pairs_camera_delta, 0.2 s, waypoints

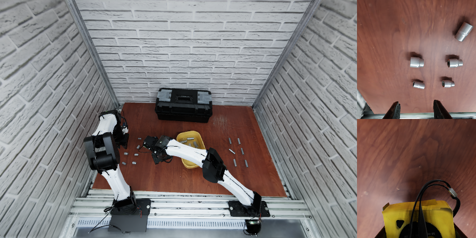R -103 243 889, -10 48 87, 90 -32 28, 57. L -343 172 877, -2 77 64, 100 4 -2, 39. Camera 891, 1 -63 -78

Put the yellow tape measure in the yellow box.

R: position x=+86 y=-41 z=-56 rotation rx=-3.9 ry=-1.6 rz=-2.6 grip=-11 | L: grip=+1
